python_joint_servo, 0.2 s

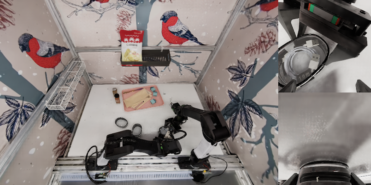R joints 13 99 53 -52 -27 75, 216 -171 26, -24 42 -87, -89 -46 2, 68. L joints -83 116 70 -7 -34 -43, 146 -157 55, 61 -43 -67, -51 -86 9, 85. Camera -122 56 887, 65 0 -76, -1 -100 -1
right.servo_j([0.232, 1.720, 0.920, -0.911, -0.475, 1.308])
right.gripper.move(0.068)
left.servo_j([-1.449, 2.017, 1.222, -0.130, -0.592, -0.758])
left.gripper.move(0.085)

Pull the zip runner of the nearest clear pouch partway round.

right.servo_j([0.255, 1.806, 1.019, -1.051, -0.432, 1.023])
right.gripper.move(0.062)
left.servo_j([-1.418, 1.983, 1.258, -0.236, -0.510, -0.590])
left.gripper.move(0.092)
